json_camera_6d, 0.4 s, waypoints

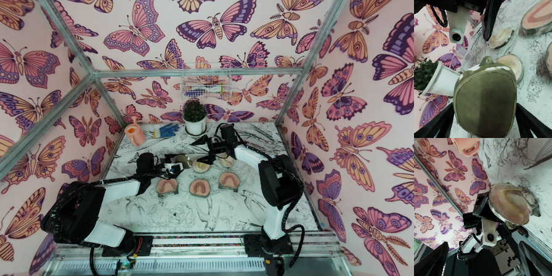R -52 72 735, -97 21 14, 25 89 38, 95. L -145 131 787, 75 -21 63, 22 97 6, 83. Camera 798, -1 -64 -77
{"right": {"position": [-0.052, 0.072, 0.735], "rotation": [0.038, -0.406, 0.913, 0.250, 0.888, 0.385], "gripper": 0.095}, "left": {"position": [-0.145, 0.131, 0.787], "rotation": [0.623, -0.090, -0.777, 0.220, 0.974, 0.063], "gripper": 0.083}}

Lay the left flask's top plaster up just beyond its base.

{"right": {"position": [-0.064, 0.080, 0.734], "rotation": [0.017, -0.370, 0.929, 0.264, 0.898, 0.353], "gripper": 0.095}, "left": {"position": [-0.134, 0.101, 0.759], "rotation": [0.512, 0.139, -0.848, 0.251, 0.920, 0.302], "gripper": 0.060}}
